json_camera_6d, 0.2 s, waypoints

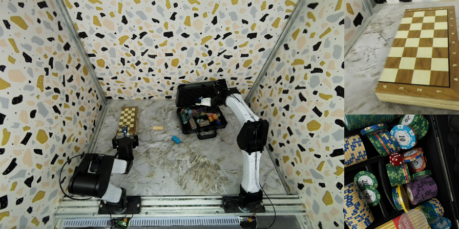R 224 -43 969, -32 27 91, 12 -94 32, 52. L -287 131 902, -34 -47 81, 94 -12 32, 98. Camera 877, 2 -65 -76
{"right": {"position": [0.224, -0.043, 0.969], "rotation": [-0.941, -0.209, -0.267, 0.119, -0.940, 0.319], "gripper": 0.052}, "left": {"position": [-0.287, 0.131, 0.902], "rotation": [0.055, -0.874, -0.483, 0.940, -0.118, 0.321], "gripper": 0.098}}

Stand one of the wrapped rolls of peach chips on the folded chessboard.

{"right": {"position": [0.231, 0.009, 0.980], "rotation": [-0.957, 0.141, -0.254, -0.249, -0.847, 0.470], "gripper": 0.053}, "left": {"position": [-0.287, 0.131, 0.902], "rotation": [0.055, -0.874, -0.483, 0.940, -0.118, 0.321], "gripper": 0.098}}
